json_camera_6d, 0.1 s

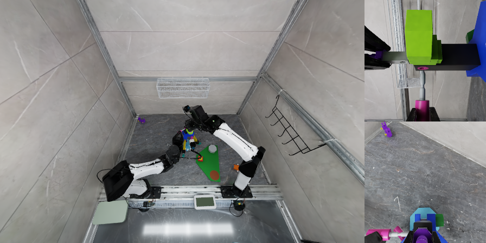R 35 12 756, -43 0 90, 81 -44 38, 19. L -17 81 769, 16 -76 64, -3 64 77, 13. Camera 910, 0 -65 -76
{"right": {"position": [0.035, 0.012, 0.756], "rotation": [-0.396, -0.898, -0.191, 0.812, -0.440, 0.383], "gripper": 0.019}, "left": {"position": [-0.017, 0.081, 0.769], "rotation": [0.987, 0.138, -0.077, -0.029, 0.639, 0.768], "gripper": 0.013}}

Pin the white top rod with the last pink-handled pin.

{"right": {"position": [0.036, 0.014, 0.757], "rotation": [-0.399, -0.899, -0.180, 0.813, -0.437, 0.384], "gripper": 0.000}, "left": {"position": [-0.016, 0.080, 0.770], "rotation": [0.988, 0.137, -0.076, -0.029, 0.639, 0.768], "gripper": 0.000}}
